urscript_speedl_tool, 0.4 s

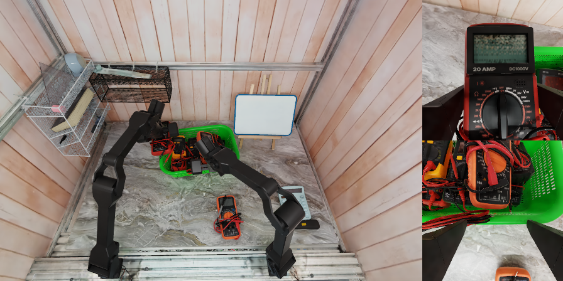R 7 776 482, -8 87 48, 99 1 14, 86. L -235 751 629, 1 90 44, 98 -9 16, 82. Camera 907, 0 78 63, 100 0 0

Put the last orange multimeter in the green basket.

speedl(in_tool([-0.054, 0.012, -0.007, -0.01, -0.08, 0.00]), a=5) # right
rq_move(1) # right
speedl(in_tool([-0.018, 0.049, -0.017, -0.09, -0.01, 0.04]), a=5) # left
rq_move(131) # left
